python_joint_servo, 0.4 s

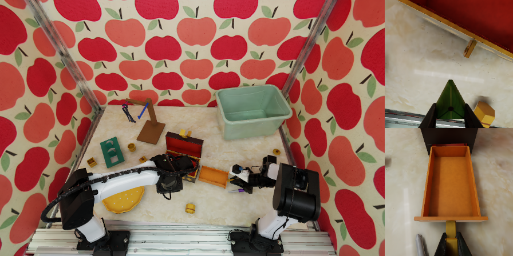R joints -17 97 37 -33 -52 -92, 248 -241 31, 20 75 -63, 96 -27 -2, 14. L joints -58 100 74 -61 -8 -66, 193 43 91, 13 4 -99, 16 -99 -2, 33. Camera -87 -64 885, 61 2 -79, 1 -100 -1
right.servo_j([-0.294, 1.693, 0.649, -0.581, -0.900, -1.612])
right.gripper.move(0.014)
left.servo_j([-1.004, 1.751, 1.288, -1.064, -0.141, -1.160])
left.gripper.move(0.033)

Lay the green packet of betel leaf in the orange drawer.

right.gripper.move(0.000)
left.servo_j([-1.090, 1.987, 1.646, -1.208, -0.155, -1.129])
left.gripper.move(0.000)
